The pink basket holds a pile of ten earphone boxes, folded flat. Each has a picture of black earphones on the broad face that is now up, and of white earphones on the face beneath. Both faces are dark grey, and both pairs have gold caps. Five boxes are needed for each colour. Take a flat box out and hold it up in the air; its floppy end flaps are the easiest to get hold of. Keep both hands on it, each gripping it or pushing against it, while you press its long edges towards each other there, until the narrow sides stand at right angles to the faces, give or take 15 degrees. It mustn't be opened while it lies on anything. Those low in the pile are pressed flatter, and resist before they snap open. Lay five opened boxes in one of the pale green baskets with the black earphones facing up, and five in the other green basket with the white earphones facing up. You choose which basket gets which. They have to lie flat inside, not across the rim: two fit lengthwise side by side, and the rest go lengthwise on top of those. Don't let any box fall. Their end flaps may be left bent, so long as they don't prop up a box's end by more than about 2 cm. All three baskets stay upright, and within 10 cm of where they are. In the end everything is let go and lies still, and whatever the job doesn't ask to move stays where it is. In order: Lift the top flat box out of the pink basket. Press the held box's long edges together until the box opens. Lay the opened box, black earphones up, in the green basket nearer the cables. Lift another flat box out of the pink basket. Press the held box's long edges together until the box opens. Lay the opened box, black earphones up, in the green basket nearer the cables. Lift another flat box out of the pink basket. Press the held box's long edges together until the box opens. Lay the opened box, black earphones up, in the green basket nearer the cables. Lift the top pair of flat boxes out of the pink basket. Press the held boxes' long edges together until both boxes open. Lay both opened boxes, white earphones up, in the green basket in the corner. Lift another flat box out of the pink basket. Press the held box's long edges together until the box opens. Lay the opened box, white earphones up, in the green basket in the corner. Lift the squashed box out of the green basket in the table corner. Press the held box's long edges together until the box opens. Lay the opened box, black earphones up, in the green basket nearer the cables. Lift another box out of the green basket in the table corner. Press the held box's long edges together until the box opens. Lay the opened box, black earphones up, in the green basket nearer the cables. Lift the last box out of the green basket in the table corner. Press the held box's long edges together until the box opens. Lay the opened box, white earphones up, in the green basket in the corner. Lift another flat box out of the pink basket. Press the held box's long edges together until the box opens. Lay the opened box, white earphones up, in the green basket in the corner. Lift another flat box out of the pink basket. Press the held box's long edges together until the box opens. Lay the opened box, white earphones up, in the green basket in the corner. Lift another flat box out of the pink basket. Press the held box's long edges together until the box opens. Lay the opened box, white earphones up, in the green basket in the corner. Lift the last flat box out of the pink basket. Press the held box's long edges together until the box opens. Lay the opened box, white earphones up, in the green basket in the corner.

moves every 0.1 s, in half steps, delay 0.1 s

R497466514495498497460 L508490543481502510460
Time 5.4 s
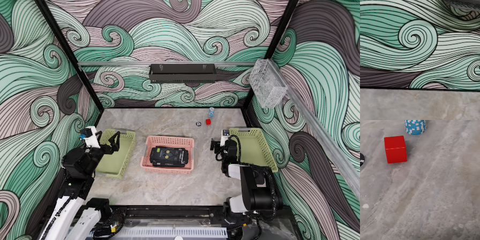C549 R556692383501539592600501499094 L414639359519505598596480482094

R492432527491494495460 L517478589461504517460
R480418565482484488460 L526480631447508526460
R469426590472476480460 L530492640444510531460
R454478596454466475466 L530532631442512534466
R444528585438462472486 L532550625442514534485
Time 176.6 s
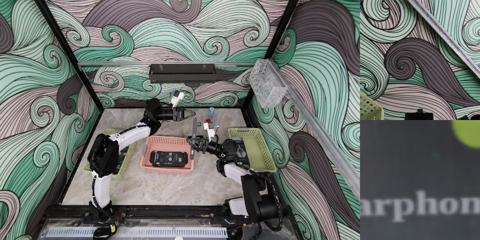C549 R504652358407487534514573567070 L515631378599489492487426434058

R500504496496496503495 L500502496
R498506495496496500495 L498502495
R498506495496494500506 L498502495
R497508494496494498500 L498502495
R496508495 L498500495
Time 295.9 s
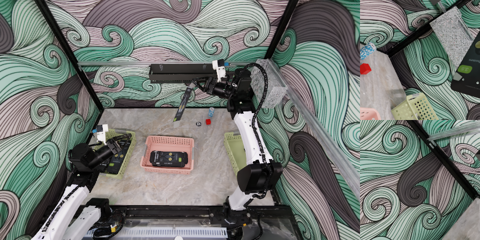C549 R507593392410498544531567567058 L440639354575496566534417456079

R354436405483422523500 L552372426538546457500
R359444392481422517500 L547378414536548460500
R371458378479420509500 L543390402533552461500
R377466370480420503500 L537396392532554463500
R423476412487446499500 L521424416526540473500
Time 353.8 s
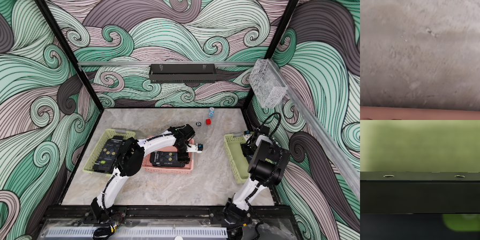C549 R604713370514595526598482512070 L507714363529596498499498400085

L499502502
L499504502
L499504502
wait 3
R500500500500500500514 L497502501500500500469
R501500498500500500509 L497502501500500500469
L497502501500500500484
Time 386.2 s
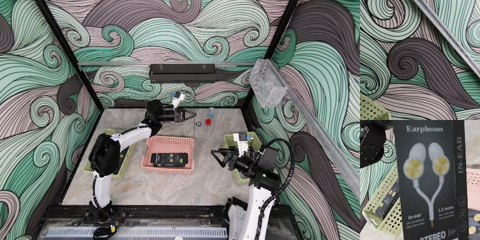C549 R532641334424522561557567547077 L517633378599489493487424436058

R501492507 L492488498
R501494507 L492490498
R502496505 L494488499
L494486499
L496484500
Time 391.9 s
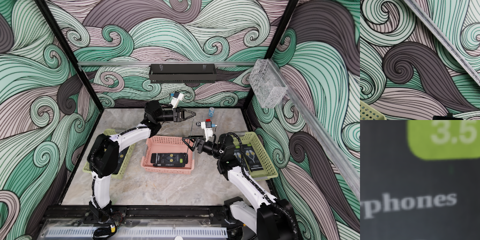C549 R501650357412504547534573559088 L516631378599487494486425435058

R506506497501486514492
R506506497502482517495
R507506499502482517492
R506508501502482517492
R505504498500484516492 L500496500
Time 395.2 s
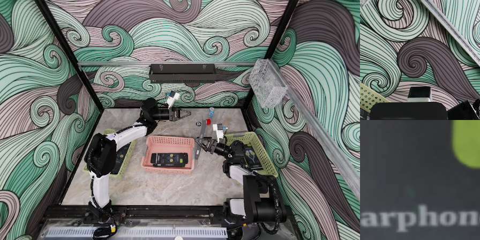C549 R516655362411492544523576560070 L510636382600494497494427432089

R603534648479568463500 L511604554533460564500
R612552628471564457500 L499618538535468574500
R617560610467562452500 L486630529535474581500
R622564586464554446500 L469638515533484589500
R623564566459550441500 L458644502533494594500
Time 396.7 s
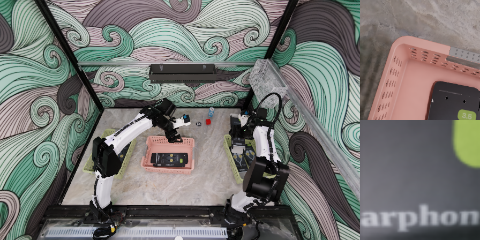C549 R575677378483588545598519500070 L495673374550586509519499402089

R555560375431466471500 L399586439492552569500
R534534418455476482500 L422568459493536551500
R521512459475486488500 L442556473491522536500
R517504477484492491500 L454548479492514530500
R515502485489496491500 L458546481492510527500
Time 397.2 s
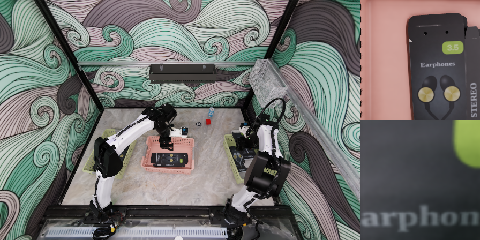C549 R582685362491598516599508511070 L486679367531595502497503400089

R514504487489498494500 L461544480491508525500
R510504490491498495500 L467542482490506522500
R508504493495500497500 L476532485491504516500
R505502496 L486516492495502509500
L494502494
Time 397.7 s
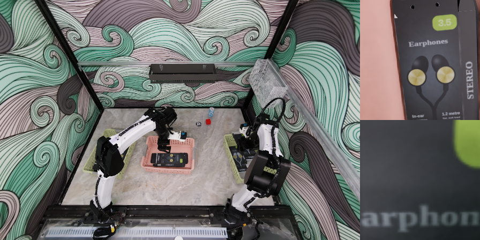C549 R584686360494599512599505513070 L481684365521598498493500400089

L499496497
L503496499
L503496499
L503496499
L502496501
L502496501
L502496501
L502496501
L502496501
L502496501
R501536503485500498500 L551524499500494491494
R503570504469498494500 L600554496500490484494
R505590503462498490500 L638582494498486478488
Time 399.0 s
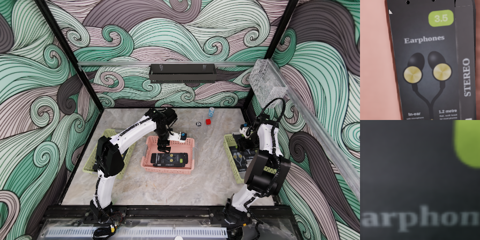C549 R585688360494599509599505513070 L483685365520598498494500400086

R504590500462498486500 L654604494496484475490
R506558494476500485500 L626610503495482479494
R509538487486500483500 L601600512499482481500
R508526477492500486500 L567582519502486485500
R507526467493500492500 L544570520502490488500
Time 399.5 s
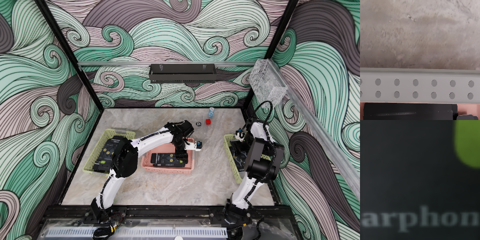C549 R585702359499600490599502513070 L505704360529596497498498400075

R503520465496500495500 L525554516500494491500
R504514463 L516542513501496494500
R502514460 L509534512501496494500
R502518460495498497500 L504530509
R500516470498496499500 L505524507
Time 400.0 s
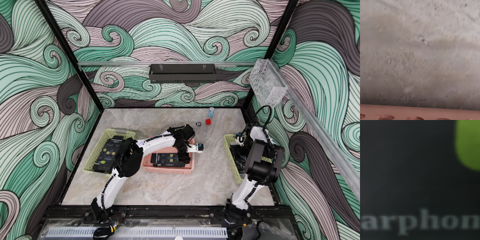C549 R585706355500599489599501512070 L508713362531595499501498400075

R500510484504496497500 L507514508
R497500501517498502500 L509508509
R493494512527498506500 L505508507
R486490522537498511500 L503510506
R480486532544498515500 L503510506
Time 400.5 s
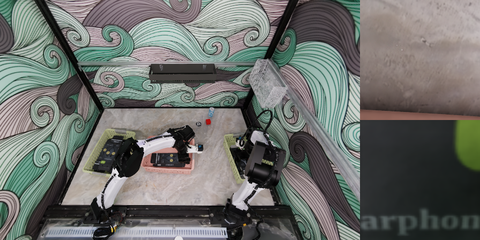C549 R585709352498600494599503511070 L509714362532595499501499400075

R482488529534496512500 L502510505
R486490525523496508500 L500510504
R491494516513496505500 L498510504
R492496507508496502500 L496508503
R495498502506496501500 L497504501
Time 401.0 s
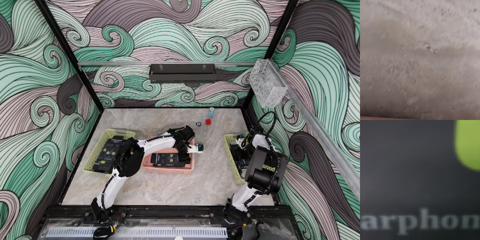C549 R584707356492599509599506511070 L509715362534594499502499400075

R494498499
R496496500
R497494501
hold
hold
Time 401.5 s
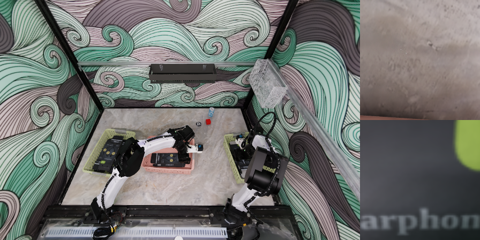C549 R583707356492599511599507513070 L509715362533594499502498400075

hold
hold
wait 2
R500502500500500500514 L503498499500500500479
R500502500500500500507 L504498500500500500479
L504498500500500500488
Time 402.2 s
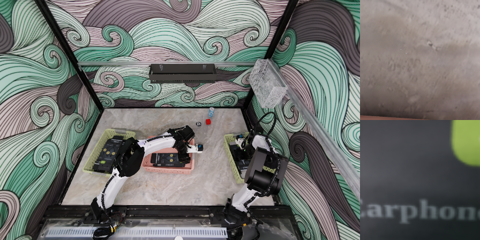C549 R583707356492599511599507513077 L509715362533594499502498400062

L504498500
L504498500
L504498500
L504498500500500500506
L504498500
hold
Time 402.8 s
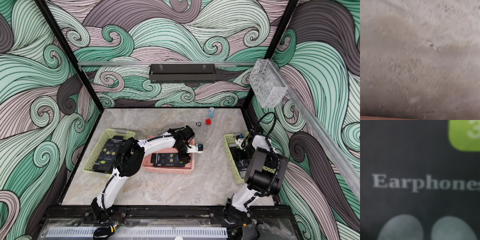C549 R583707356492599511599507513078 L509715363533594499502498400058

hold
hold
L500494504
L501490507
L503490511
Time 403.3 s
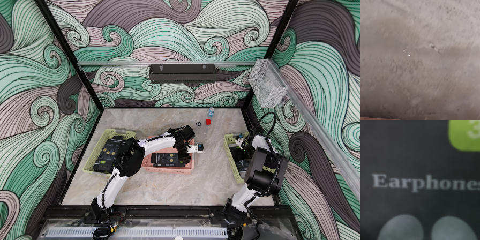C549 R583707356492599511599507513078 L509715363533594499503498400058

L505492512
L503496511
L501500510
L500500509
L500498509
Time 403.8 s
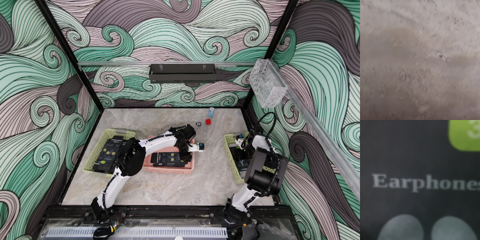C549 R583707356492599511599507513078 L510715364533595499503498400058

L501496507
L501494507
L501494507
L501494507
L499496506
L499496506
L500496504
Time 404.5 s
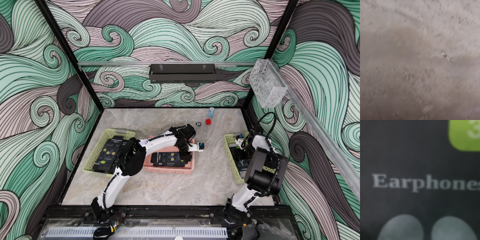C549 R583707356492599511599507513078 L510715365532595499503497400058

hold
L502496501
L503498499
hold
hold
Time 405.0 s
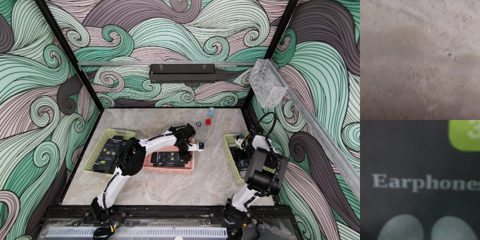C549 R583707356492599511599507513078 L510715365533594499503498400058

hold
hold
hold
L499508497500500500514
L501516498500500500511
L499514497499500502506
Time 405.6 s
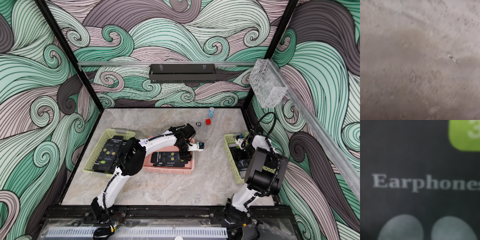C549 R583707356492599511599507513078 L511715365533594499503498400065

L499510497
L499508497
L499508497
L499508497
L499508497
L499508497
L499508497
L499508497
L498508499
L500504500
hold
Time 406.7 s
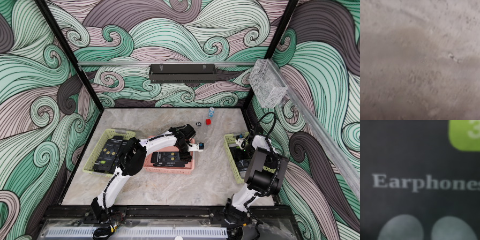C549 R583707356492599511599507513078 L511716365533594499503498400069

hold
R500484500 L500502500500500500494
R502470501 L500502500500500500494
R504448502 L498474499499500493488
R504428505 L496446500501500487488
R499412502505502503500 L492400498501500473488
R492406493506502506500 L485354498503500461489
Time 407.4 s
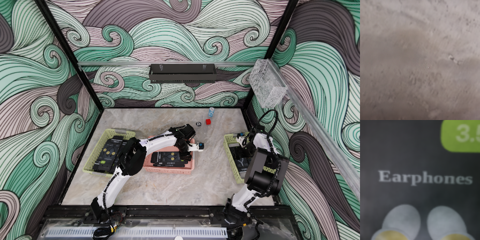C549 R583702357492599511599507513078 L510716365534594498502497400058

R477406483509504512500 L480302503506500448494
R465408476514506517500 L484268509511500440494
R450412470520508525500 L474266506511502435494
R441414470526510531500 L461282497507504438504
R434420470531510535500 L456298489505506441500
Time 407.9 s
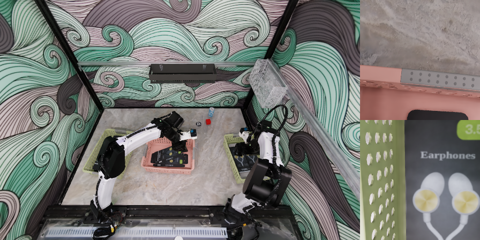C549 R579685355485597522598513512078 L505685367558581501505497400058

R424430467532510538500 L457300487505506441500
R419440464530508542500 L470298484505506441500
R418440466531508542500 L479294479503506440500
R420436472533506543500 L504312493497498439500
R420434474536504543500 L520328509491492438500
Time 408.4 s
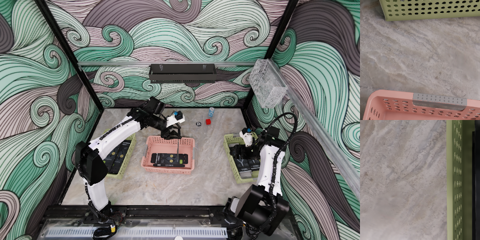C549 R567673348468585542595530511078 L498654368581559501505495400058

R419432481536502543500 L539364524479484438500
R421432486536500543500 L551390540469480440500
R422428493535496544500 L555412544460482439500
R424424497535494544500 L555434544454484443500
R427420496535490544500 L553450536449490444500
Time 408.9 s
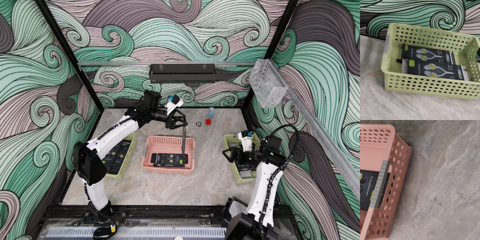C549 R553661343452565559586547518078 L506638375595532504513474404058

R426418493535486544500 L547448526446496445500
R426416484533480543500 L537440511449502444500
R426418477531478542500 L531432497451508443500
R427418467529474543500 L522434480452516446500
R427420458527470542500 L515438472453520449500
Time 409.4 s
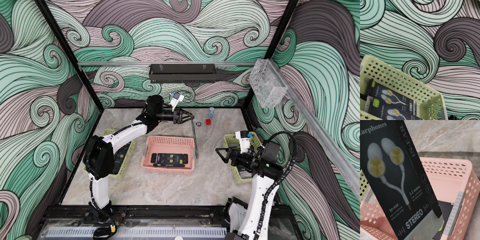C549 R540649340434539565571561535078 L514639382600507502505436423058

R450440470519476531500 L507442472468516462500
R470460484514484519500 L498446474485512473500
R489478496508492511500 L494448478499506481500
R494486499506494506500 L492454482505502487500
R494486499505496503500 L494466485506500489500
